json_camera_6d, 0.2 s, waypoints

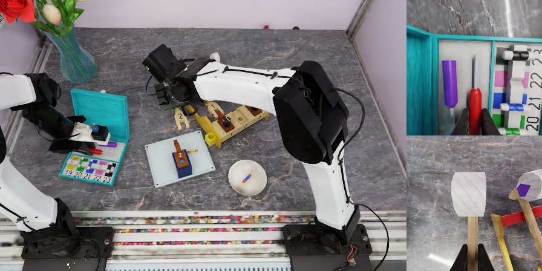R -85 -108 785, -22 -3 97, 95 -25 21, 9. L -315 38 767, 34 53 78, -15 85 -51, 13. Camera 709, 1 -51 -86
{"right": {"position": [-0.085, -0.108, 0.785], "rotation": [-0.238, -0.968, -0.085, 0.945, -0.251, 0.208], "gripper": 0.009}, "left": {"position": [-0.315, 0.038, 0.767], "rotation": [0.927, -0.053, -0.371, -0.154, 0.849, -0.505], "gripper": 0.013}}

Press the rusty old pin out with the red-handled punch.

{"right": {"position": [-0.086, -0.108, 0.786], "rotation": [-0.244, -0.966, -0.084, 0.943, -0.257, 0.210], "gripper": 0.000}, "left": {"position": [-0.315, 0.038, 0.767], "rotation": [0.927, -0.053, -0.371, -0.154, 0.849, -0.505], "gripper": 0.000}}
